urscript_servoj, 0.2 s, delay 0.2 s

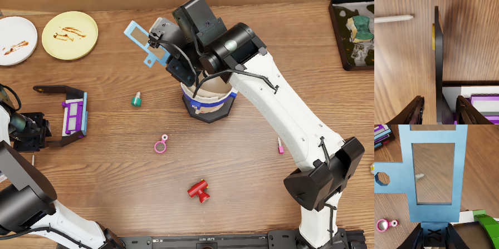R joints 35 117 124 -64 -10 -19, 403 69 259, 36 46 -81, 84 -55 6, 19. L joints 35 110 80 -61 3 -56, 292 439 64, 0 -6 -100, 100 -1 1, 29. Camera 36 34 888, 33 1 -94, -3 -100 -3
servoj([0.6155, 2.0388, 2.1715, -1.1240, -0.1742, -0.3305]) # right
rq_move(203) # right
servoj([0.6136, 1.9274, 1.3905, -1.0694, 0.0490, -0.9705]) # left
rq_move(175) # left

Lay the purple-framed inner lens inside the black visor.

servoj([0.7043, 2.1437, 2.2537, -1.1708, -0.1587, -0.3025]) # right
rq_move(255) # right
rq_move(177) # left
